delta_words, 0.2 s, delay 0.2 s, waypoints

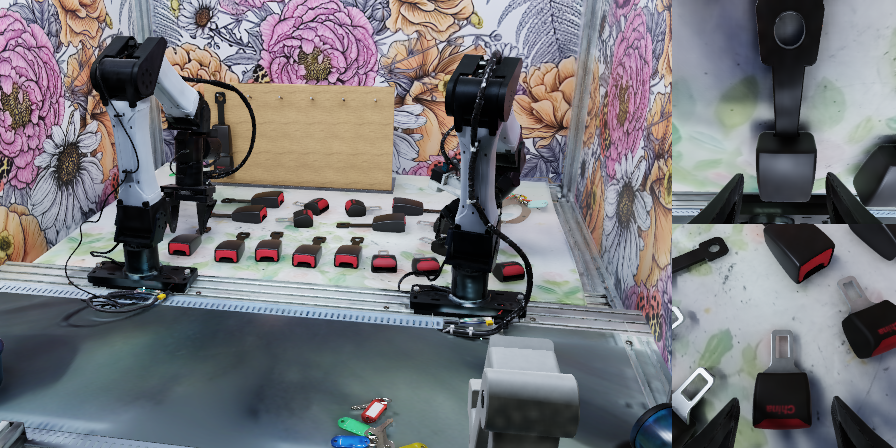R 238 548 1298, -46 79 41, 67 0 74, 67. L -316 551 1329, -5 97 -25, 98 0 -18, 59. Camera 595, 0 38 93, 100 0 0

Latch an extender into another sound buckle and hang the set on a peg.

R left 1 down 22 near 2 tipaway 0 open 1 L right 2 down 20 away 7 tipaway 2 tipright 1 open 1
